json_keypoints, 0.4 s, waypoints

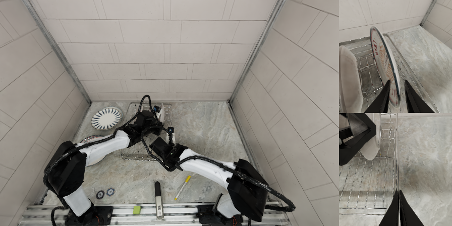R 293 -76 115, 67 -4 -74, -5 -100 1, 2. L 418 -19 156, 67 -49 -56, -52 -85 12, 28. Camera -52 -61 806, 65 -1 -76, -1 -100 1
{"right": {"points": [212.6, -71.6, 203.8, 293.9, -65.4, 115.0, 292.9, -87.5, 115.3]}, "left": {"points": [337.7, 39.1, 223.1, 405.8, -39.5, 158.7, 430.5, 0.7, 153.2]}}

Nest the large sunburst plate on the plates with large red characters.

{"right": {"points": [212.6, -71.7, 203.7, 293.9, -66.4, 115.0, 293.0, -86.4, 115.2]}, "left": {"points": [337.9, 39.2, 222.8, 413.0, -27.8, 156.8, 423.4, -10.9, 154.5]}}
